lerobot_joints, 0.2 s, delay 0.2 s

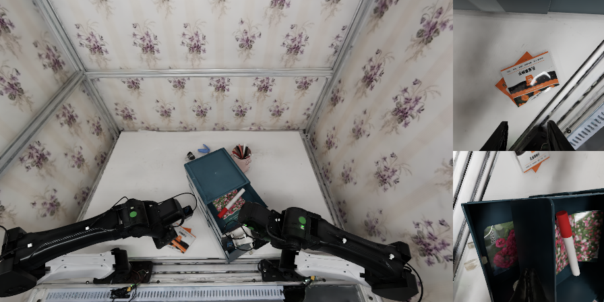R joints 68 49 56 -68 11 -49, 97 -132 200, 36 38 -85, 80 33 50, 0. L joints -65 64 53 -67 -7 -6, 105 129 130, 20 -11 -97, -83 -54 -11, 38. Camera -140 -69 866, 65 -1 -76, -1 -100 0
{"right_j1.pos": 68.4, "right_j2.pos": 48.7, "right_j3.pos": 55.8, "right_j4.pos": -68.2, "right_j5.pos": 11.5, "right_j6.pos": -49.1, "right_grip.pos": 0, "left_j1.pos": -64.7, "left_j2.pos": 64.2, "left_j3.pos": 52.7, "left_j4.pos": -67.1, "left_j5.pos": -6.6, "left_j6.pos": -6.0, "left_grip.pos": 43}

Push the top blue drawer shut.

{"right_j1.pos": 57.9, "right_j2.pos": 55.1, "right_j3.pos": 53.0, "right_j4.pos": -49.9, "right_j5.pos": 8.2, "right_j6.pos": -62.7, "right_grip.pos": 0, "left_j1.pos": -70.1, "left_j2.pos": 64.0, "left_j3.pos": 46.8, "left_j4.pos": -62.1, "left_j5.pos": -9.3, "left_j6.pos": -34.4, "left_grip.pos": 43}
